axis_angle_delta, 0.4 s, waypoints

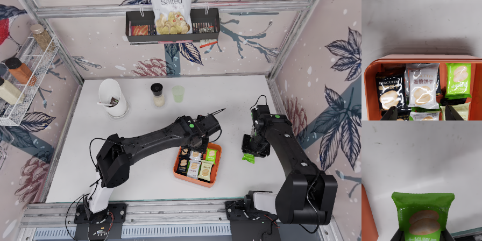R 207 -316 102, 0 0 -100, -31 -95 0, 35. L 247 -92 96, 23 -12 -96, -31 -95 4, 53. Camera -91 -34 866, 52 1 -85, -2 -100 -2

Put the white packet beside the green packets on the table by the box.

right position: 0.0 0.0 0.0; rotation: 0.17 0.74 -0.66 0.1; gripper: 3.3
left position: 0.1 -1.1 -3.9; rotation: -0.82 -0.14 -0.55 0.9; gripper: 5.2
